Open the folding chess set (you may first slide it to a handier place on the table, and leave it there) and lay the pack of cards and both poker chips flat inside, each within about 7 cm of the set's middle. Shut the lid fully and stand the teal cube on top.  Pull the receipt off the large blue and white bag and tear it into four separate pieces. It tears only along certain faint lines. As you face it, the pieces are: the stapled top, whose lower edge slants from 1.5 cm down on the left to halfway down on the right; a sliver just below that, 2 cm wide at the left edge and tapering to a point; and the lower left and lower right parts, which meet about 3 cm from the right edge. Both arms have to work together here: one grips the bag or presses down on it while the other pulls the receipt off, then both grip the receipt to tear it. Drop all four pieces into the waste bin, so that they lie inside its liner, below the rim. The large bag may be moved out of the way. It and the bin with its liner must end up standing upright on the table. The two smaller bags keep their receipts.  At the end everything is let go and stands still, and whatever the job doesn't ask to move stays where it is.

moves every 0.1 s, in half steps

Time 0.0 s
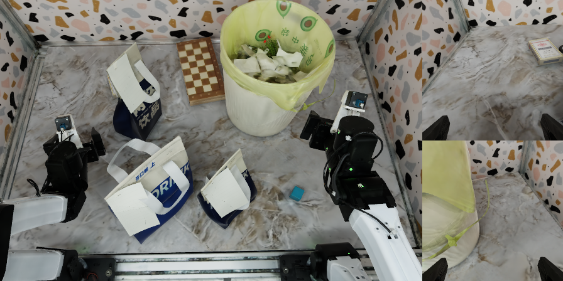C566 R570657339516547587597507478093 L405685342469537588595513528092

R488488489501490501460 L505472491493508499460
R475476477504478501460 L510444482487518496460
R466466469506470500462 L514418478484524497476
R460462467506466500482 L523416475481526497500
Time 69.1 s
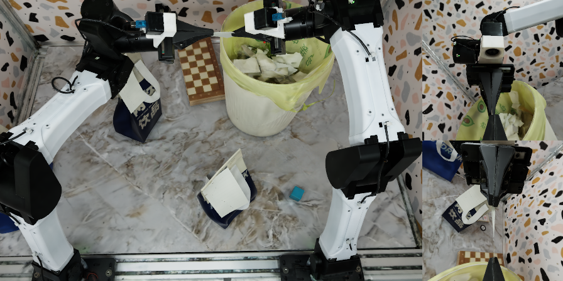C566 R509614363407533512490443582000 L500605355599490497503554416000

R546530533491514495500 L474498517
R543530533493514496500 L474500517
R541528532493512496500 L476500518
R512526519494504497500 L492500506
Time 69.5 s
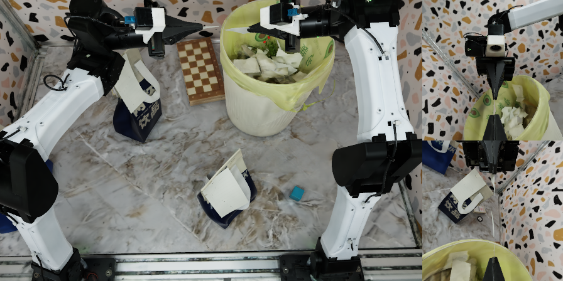C566 R518615367408534519496444583000 L494605359599490501507554416000

R489524506494498497500 L509500492
R486522504494498497500 L514500491
R490516502 L512500492
R497510503 L508498494
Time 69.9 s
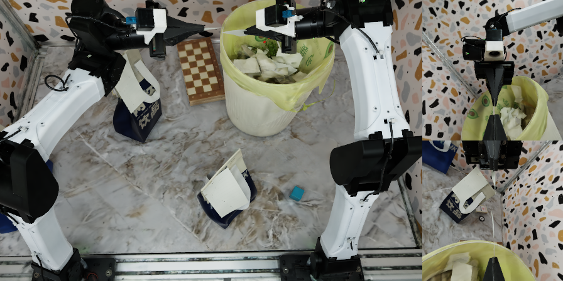C566 R516617367408536518495445584000 L496605358600490500505554416000

R500506503
R500506503
hold
hold
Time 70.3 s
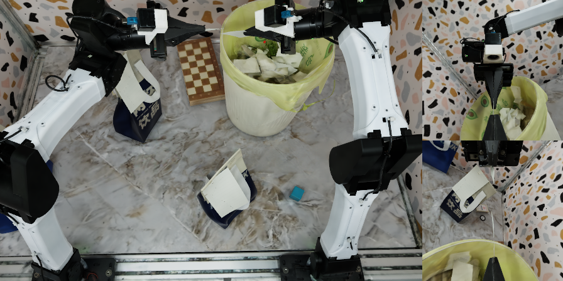C566 R516618367408536518495446584000 L496605357600490500505553416000

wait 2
R526498507489508506500
R552500514477516511500
R571504520466524518500 L518506513486494501500
R582502522460528521500 L537514528472488502500
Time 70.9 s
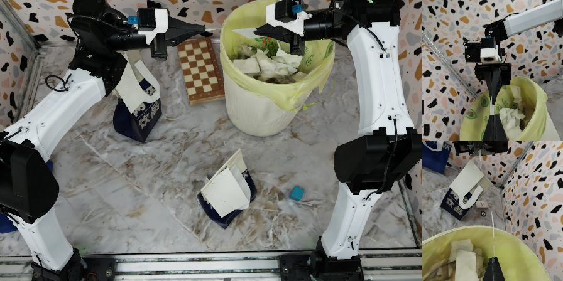C566 R524621370409536522505457590000 L497605358600490500505552415000

R576496520460526523500 L553522539460482502500
R570478514467524525500 L561536552453476504500
R567478515467524525500 L562556566445474507500
R569484516465524525500 L559572575441472509500
